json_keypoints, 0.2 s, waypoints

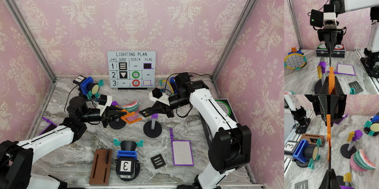R 291 -91 250, -9 86 -49, 100 10 -1, 3. L 275 28 266, 11 -99 -1, -99 -11 0, 8. Camera -127 -39 879, 63 -1 -77, -1 -100 1
{"right": {"points": [301.8, -194.5, 309.1, 279.7, -91.9, 249.9, 302.4, -89.6, 249.7]}, "left": {"points": [261.9, 147.7, 267.7, 261.2, 26.9, 266.4, 288.7, 30.0, 266.4]}}

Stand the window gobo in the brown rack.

{"right": {"points": [300.4, -195.8, 315.1, 279.2, -91.7, 258.3, 299.1, -89.5, 258.4]}, "left": {"points": [260.1, 147.5, 268.9, 264.9, 27.2, 267.6, 284.8, 29.6, 267.8]}}
